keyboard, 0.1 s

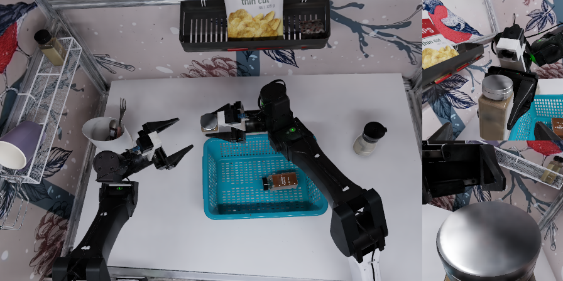R -80 771 429, -99 12 2, -2 -34 94, 43. L -148 728 383, 89 -12 44, 45 30 -84, 70. Camera 1057, -9 89 44, 99 10 0

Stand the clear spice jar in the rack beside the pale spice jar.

R> x43
